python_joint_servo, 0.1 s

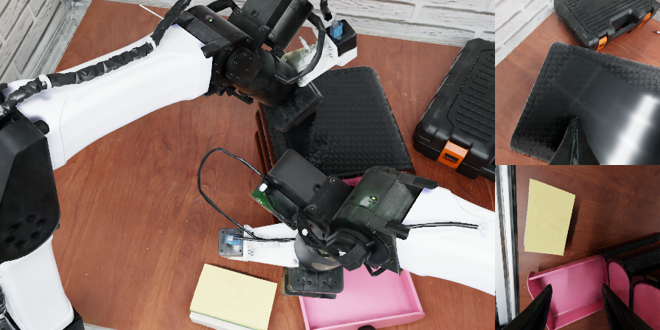R joints 65 91 70 -52 6 -37, 166 0 129, 20 21 -96, 96 14 24, 61. L joints -33 101 88 -40 12 16, 368 16 201, 37 -50 -79, -80 -60 0, 0. Camera -101 24 766, 53 9 -84, 18 -98 1
right.servo_j([1.131, 1.591, 1.218, -0.903, 0.099, -0.638])
right.gripper.move(0.061)
left.servo_j([-0.582, 1.763, 1.539, -0.702, 0.202, 0.275])
left.gripper.move(0.000)

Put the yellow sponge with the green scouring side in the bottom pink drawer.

right.servo_j([1.184, 1.747, 1.331, -0.935, 0.047, -0.447])
right.gripper.move(0.073)
left.servo_j([-0.584, 1.778, 1.537, -0.723, 0.196, 0.277])
